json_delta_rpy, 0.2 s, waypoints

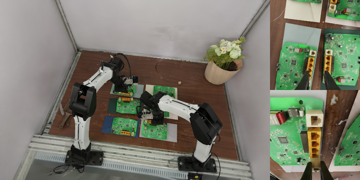R 222 -100 43, 0 -20 -98, 100 -8 1, 15. L 402 107 86, 3 -43 -90, -100 -6 0, 28. Camera -149 36 959, 54 2 -84, 5 -100 2

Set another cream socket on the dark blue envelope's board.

{"right": {"position": {"x": -3.1, "y": -4.6, "z": -2.8}, "rotation": {"roll": -0.9, "pitch": 0.9, "yaw": -0.2}, "grip": 0.13}, "left": {"position": {"x": 37.0, "y": 65.3, "z": 5.6}, "rotation": {"roll": 4.3, "pitch": -0.6, "yaw": 1.9}}}
